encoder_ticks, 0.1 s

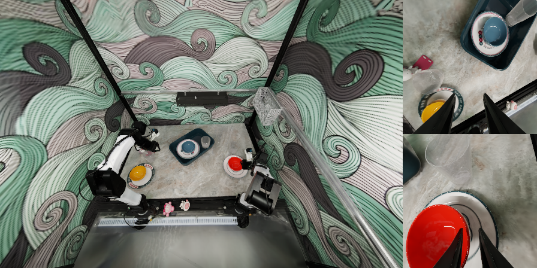R joints -32 78 34 -18 -29 -25, 287 -384 62, 60 19 -77, 7 -98 -19, 28. L joints -2 90 86 -72 15 15, 322 245 209, 22 -29 -93, -36 -91 20, 50. Camera -135 -70 894, 65 0 -76, -1 -100 -1
1682,2941,2436,1845,1721,1761,28,2029,3070,3030,1226,2224,2217,50

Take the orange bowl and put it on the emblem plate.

1684,2907,2477,1765,1721,1762,28,2029,3070,3030,1226,2224,2217,50
